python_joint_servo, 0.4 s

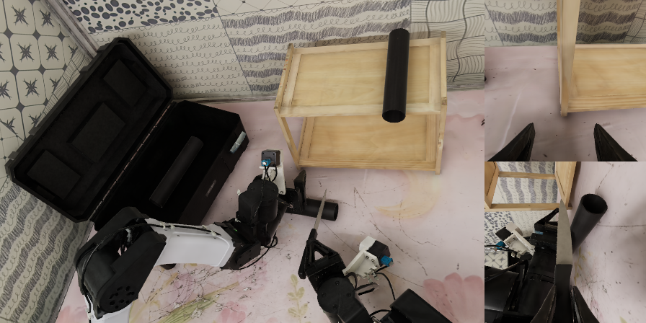R joints 49 102 21 69 15 92, 300 -37 79, 83 51 -24, -19 -14 -97, 18. L joints -37 124 62 38 -28 -12, 476 42 50, 92 -12 -37, -11 -99 4, 61. Camera 0 -205 866, 50 36 -79, 19 -93 -30
right.servo_j([0.851, 1.788, 0.360, 1.198, 0.269, 1.611])
right.gripper.move(0.018)
left.servo_j([-0.642, 2.160, 1.078, 0.671, -0.483, -0.216])
left.gripper.move(0.061)

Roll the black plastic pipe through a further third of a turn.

right.servo_j([0.795, 1.277, 0.248, 0.661, 0.236, 1.378])
right.gripper.move(0.000)
left.servo_j([-0.641, 2.148, 1.077, 0.626, -0.476, -0.186])
left.gripper.move(0.060)
